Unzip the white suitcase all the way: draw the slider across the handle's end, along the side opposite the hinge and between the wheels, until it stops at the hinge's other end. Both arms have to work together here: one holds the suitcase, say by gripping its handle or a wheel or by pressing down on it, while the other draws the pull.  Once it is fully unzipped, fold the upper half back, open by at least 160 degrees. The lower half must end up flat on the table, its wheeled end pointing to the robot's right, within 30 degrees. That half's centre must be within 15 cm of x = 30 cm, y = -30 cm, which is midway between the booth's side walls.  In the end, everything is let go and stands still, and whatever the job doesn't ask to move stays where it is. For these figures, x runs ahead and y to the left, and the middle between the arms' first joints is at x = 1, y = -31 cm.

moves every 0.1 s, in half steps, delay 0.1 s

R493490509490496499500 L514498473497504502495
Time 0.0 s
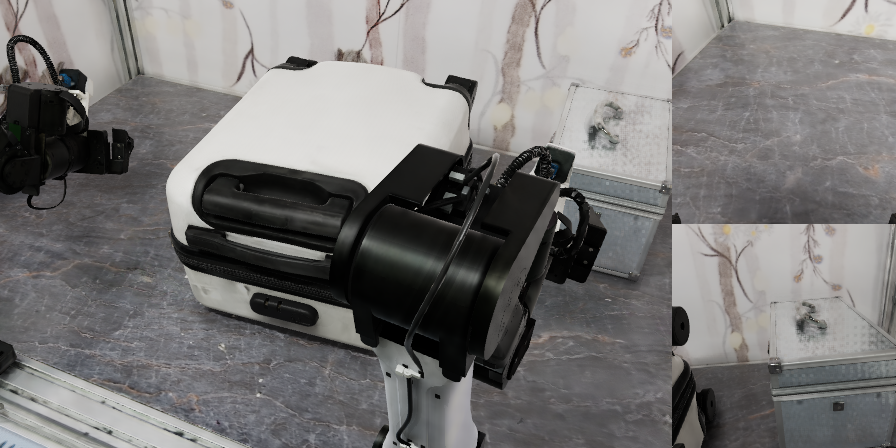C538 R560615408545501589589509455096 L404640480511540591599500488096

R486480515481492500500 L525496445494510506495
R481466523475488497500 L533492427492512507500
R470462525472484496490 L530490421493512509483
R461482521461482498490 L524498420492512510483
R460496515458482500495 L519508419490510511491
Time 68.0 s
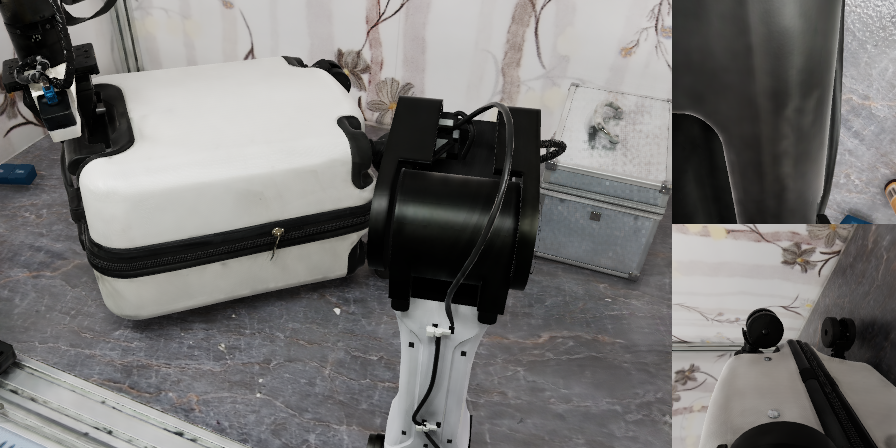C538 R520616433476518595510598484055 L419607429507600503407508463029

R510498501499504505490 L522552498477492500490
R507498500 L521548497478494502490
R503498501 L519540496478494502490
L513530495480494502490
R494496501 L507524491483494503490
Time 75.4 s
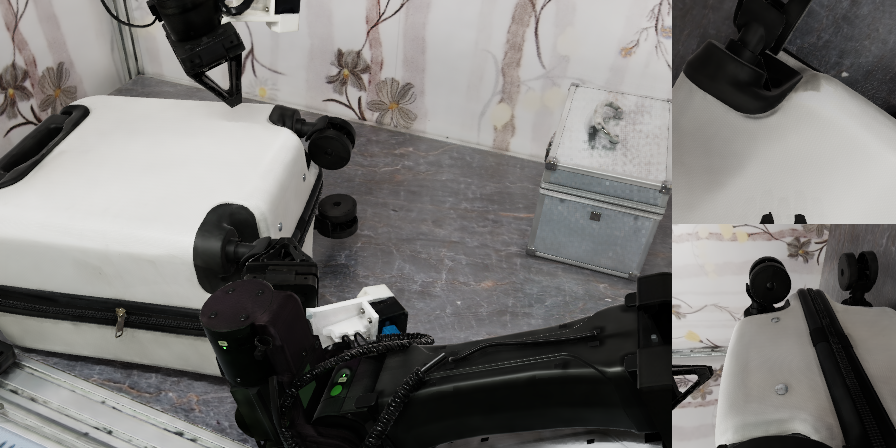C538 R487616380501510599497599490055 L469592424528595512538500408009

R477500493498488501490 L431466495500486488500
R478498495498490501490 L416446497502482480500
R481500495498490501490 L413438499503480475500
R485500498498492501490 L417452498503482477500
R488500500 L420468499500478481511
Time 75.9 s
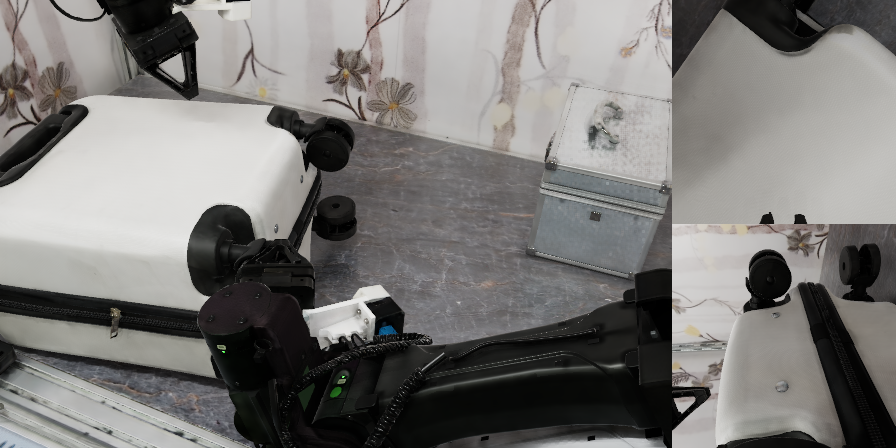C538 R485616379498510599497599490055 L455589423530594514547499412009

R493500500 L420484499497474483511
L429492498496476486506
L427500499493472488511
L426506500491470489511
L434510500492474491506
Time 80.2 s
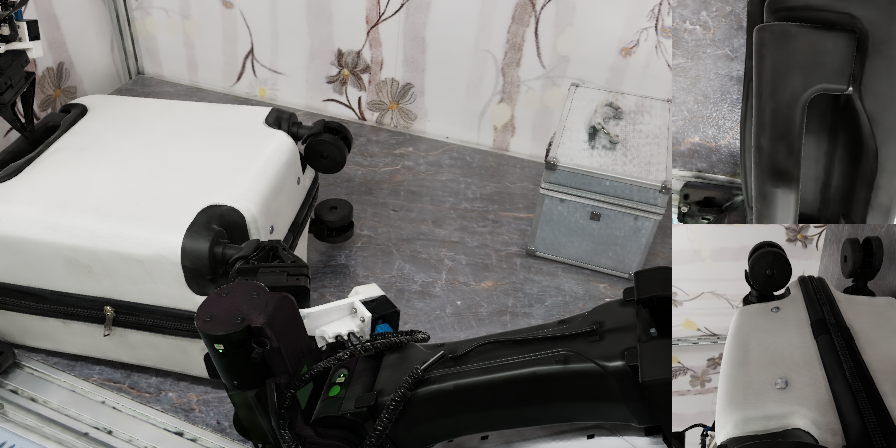C538 R484616379495511599497599489055 L399606427507599512598495481050

L502520503493506504500
L503522505491504505500
L503516505495504503500
L504514507495504503500
L503514505495504503500
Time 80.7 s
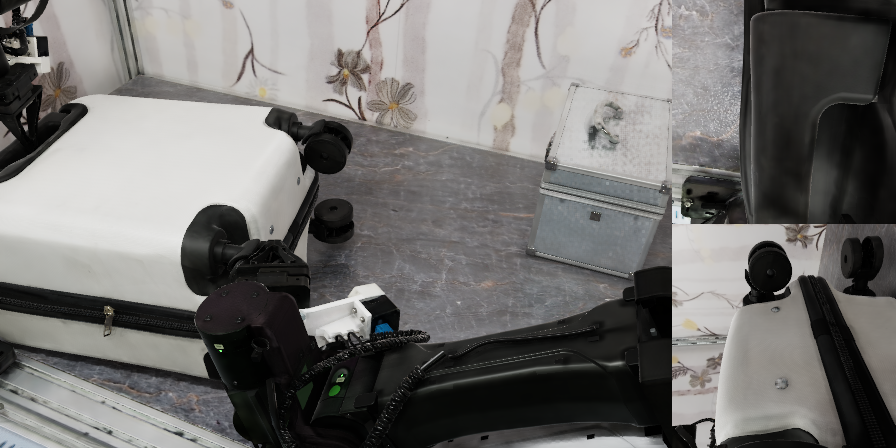C538 R484616379495511599497599489055 L399609427504600506598498481050

L503518505493504504500
L502522503493504504500
L503514505495504503500
L503508505
L503502505
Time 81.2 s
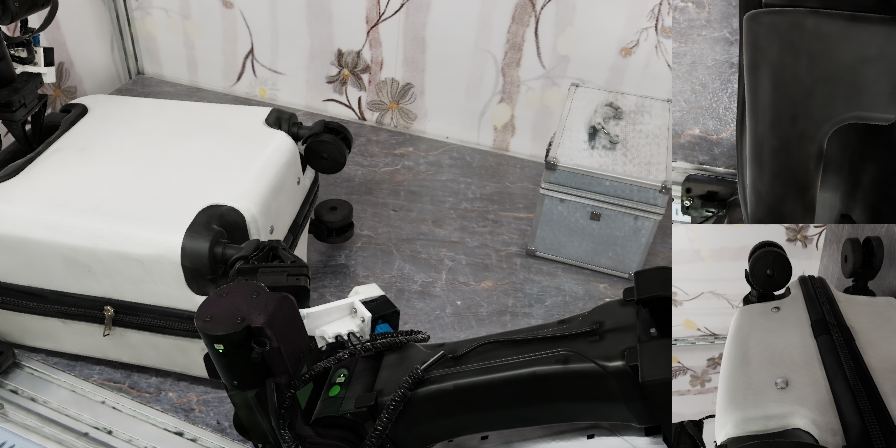C538 R484616379495511599498599489055 L399612427502600502598499481050

L503500505
L503500505500504500481
L505500504500504500481
L503500505502504499490
L508500502
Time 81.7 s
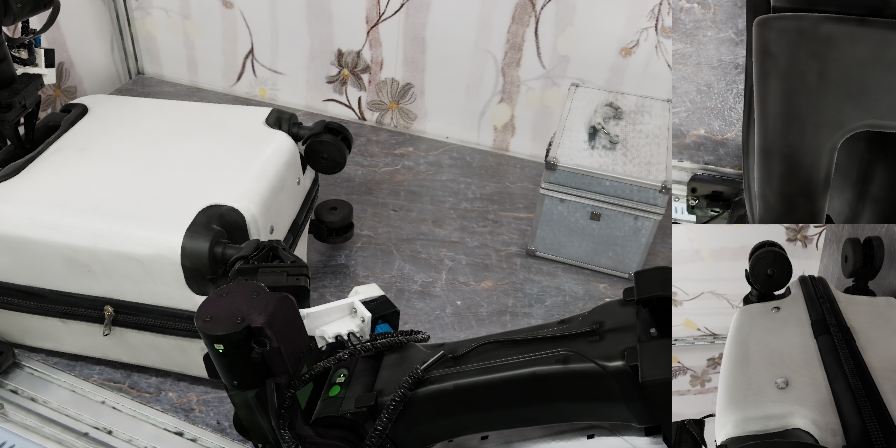C538 R484616379495511599498599489055 L398613427499600502598501480032

L507500500
L507500500
L507500500500500496484
L507500500500500496484
L504500500499500498488
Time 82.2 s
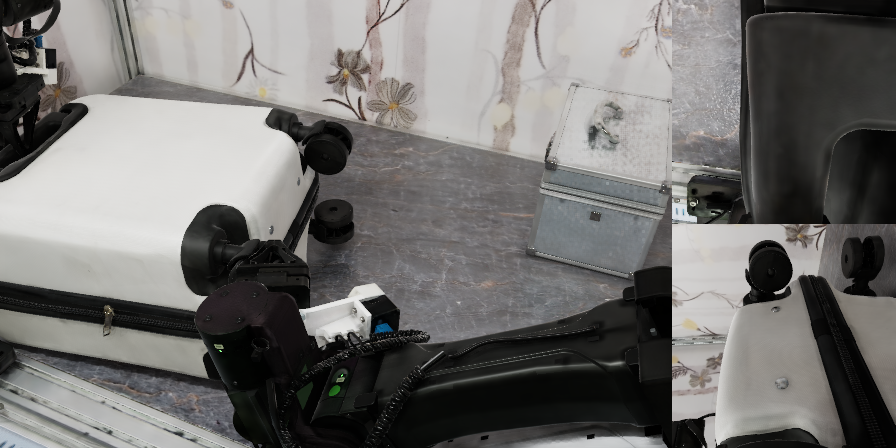C538 R484616379495511599498599489055 L398613427500600502598500479028

L504500500499500498488
L504500500499500498488
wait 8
L503494498502500496490
L503490498507500496490
L503484498509500495490
L503478498512498493490
L505476504510500494490
R500498500 L509476511510504494490
R499498498502502499490 L516476523509508495490
R498498497502504496490 L523474535507512496490
R497496495 L533474550506518494490
R494494494 L540478562506522494490
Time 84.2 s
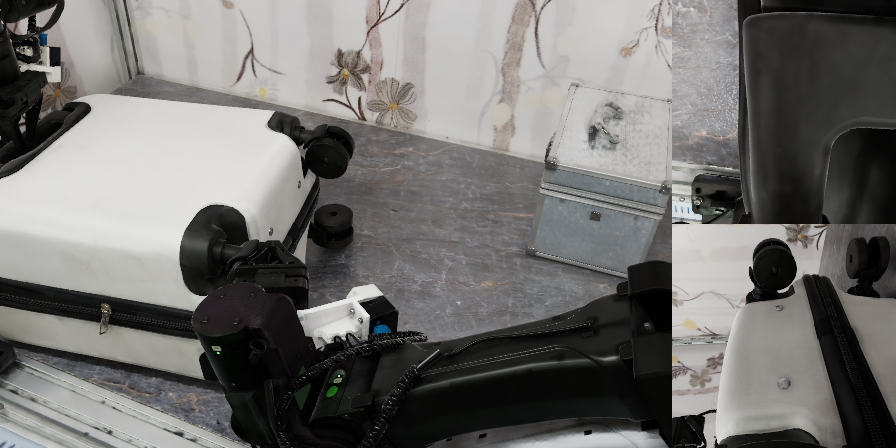C538 R484616379496510599498599489055 L399612429499600500597501476028

R493494497 L548484572508524493490
R493492497503504498490 L555490579511526491490
R497492499 L547492567514520489490
R500492500503506501490 L546494561514516489490
R500500500500500500490 L500500500500500500490
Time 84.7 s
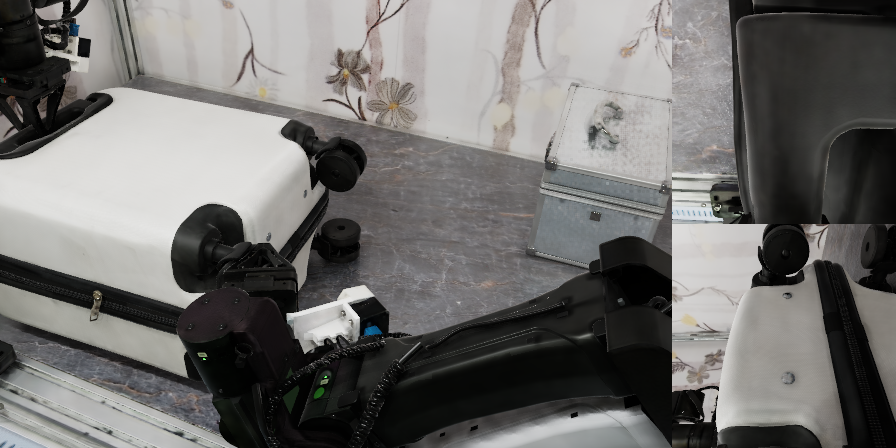C538 R481616378496510599500599490055 L403610436496600495594502465028

L500500500
L497498495
L497498495
L498490497510498494490
R500504500 L498482497522500489490
R500504500 L501472497523500488490
R501504502 L501462497522498487490
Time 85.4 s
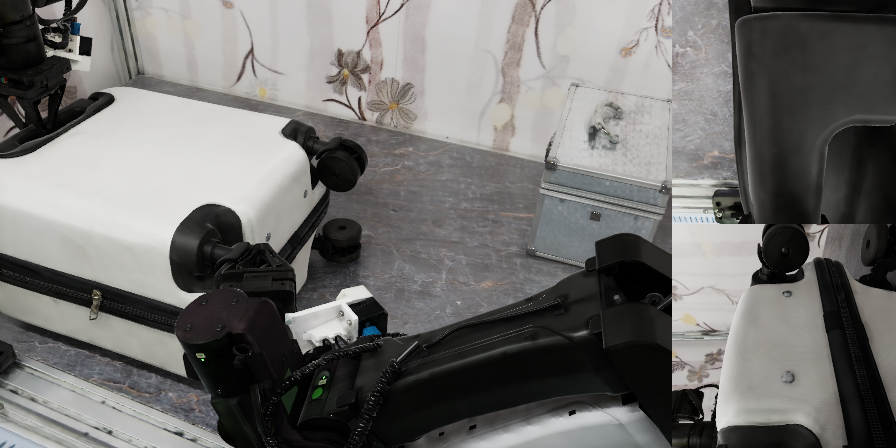C538 R481616378495510599500599490055 L403611436498600498593501463028

L503456501521498488490
L503450501522498487490
L504452502522498487490
R504502500 L505454504521498488490
R505502501 L512458509517500490490
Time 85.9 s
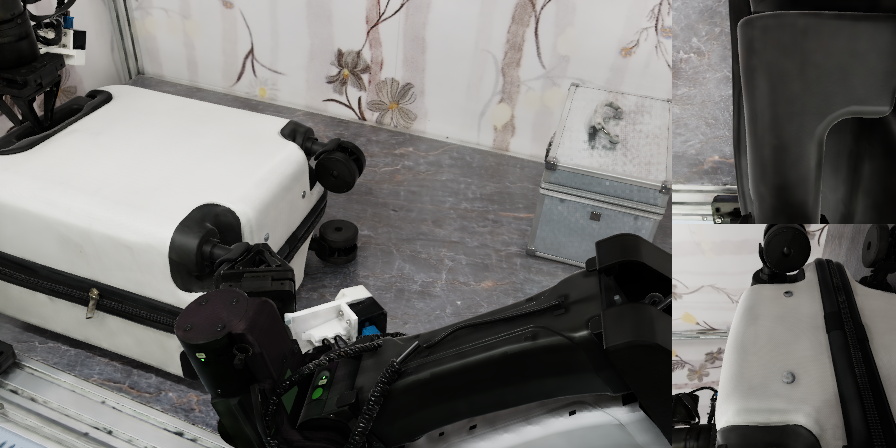C538 R481616378495510599500599490055 L402609436500600502593501464028

R508502502 L518458515517504490490
R508504502 L526460524515506491490
R509506504 L534460533514508492490
R511506503 L540464539514510492490
R514506503 L545470540513512490490
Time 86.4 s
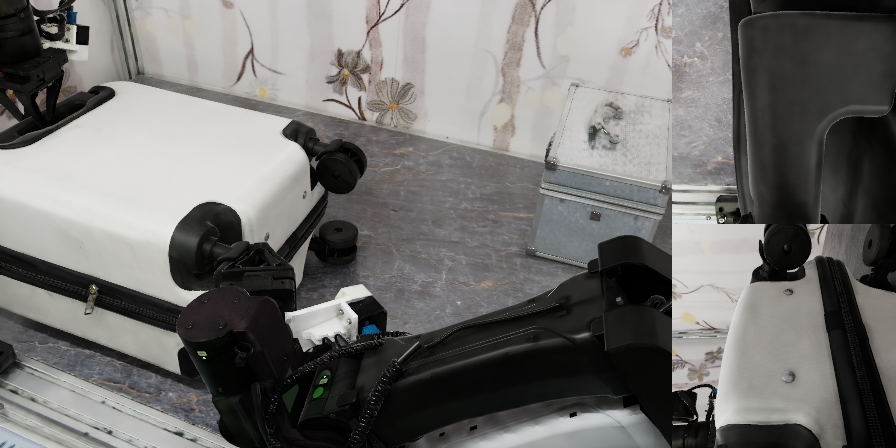C538 R481616378494510599500599489055 L403608438498600502593502462028

R517506501 L547476539512512488490
R517506501501504495490 L548478537510512489490
R517506501502506496490 L543484533510510489490
R518506503502506496490 L541488529508508490490
R517506501502506496490 L533496520505506492490
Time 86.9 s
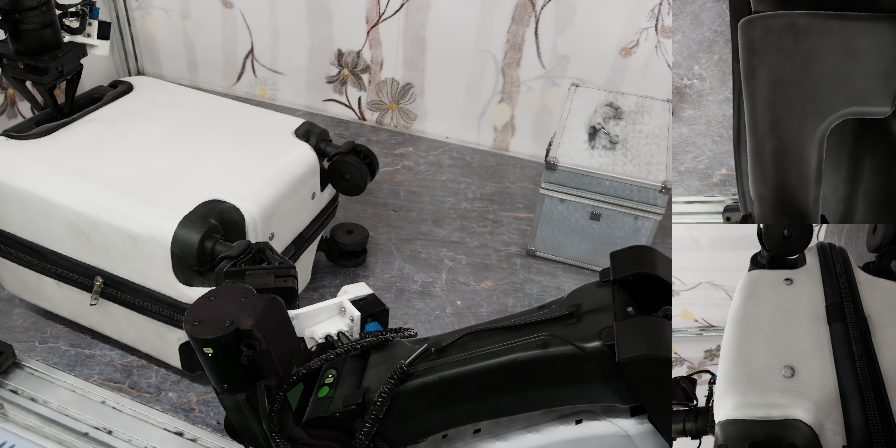C538 R481616379493511599500599489055 L408608442498600501590503457028

R517506501501506497490 L529502517504504495490
R514506501501506497490 L524500513504502495490
R514506501501506497490 L522504510502502496490
R512506500501506497490 L521508511501502497490
R512506500 L520512509499502498490
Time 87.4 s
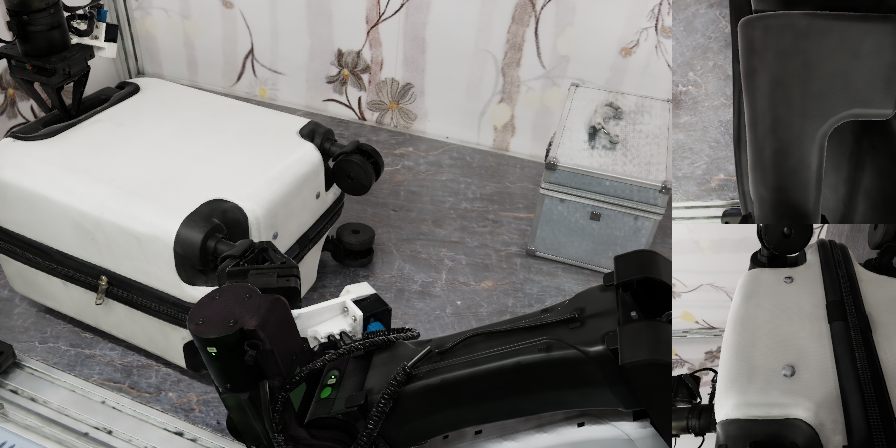C538 R482616379493510599500599489055 L409609443498600500590502456028

R510506501 L517516509498502501490
R509504499 L516518507497500502490
R507504500 L512516504
R505504501 L508514502
R504504500 L508514502
